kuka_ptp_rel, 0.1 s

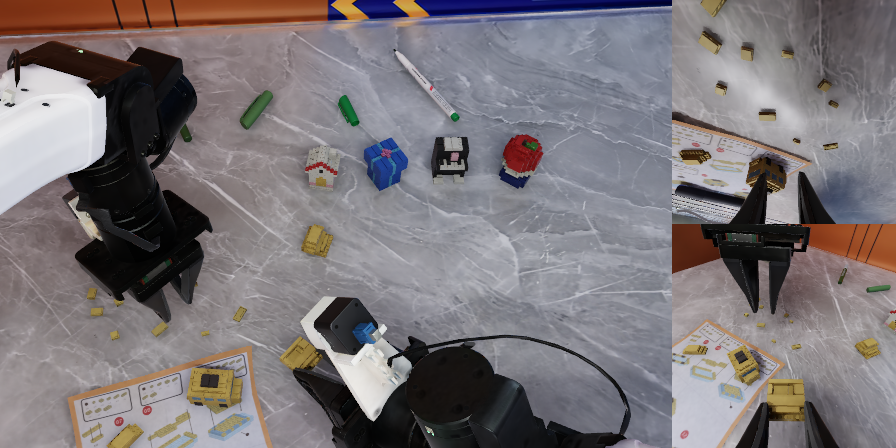R joints 56 91 27 38 5 3, 238 18 86, 58 70 -42, 77 -64 0, 26. L joints -20 115 88 -70 13 -65, 314 155 65, -19 -15 -97, 71 -70 -3, 23. Camera -13 17 703, 54 -2 -84, -1 -100 2

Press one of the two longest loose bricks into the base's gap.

R: GRIP(0.0)
L: PTP_REL {A1 0.28, A2 0.17, A3 -0.15, A4 0.29, A5 -0.09, A6 0.25}
L: GRIP(23.6)
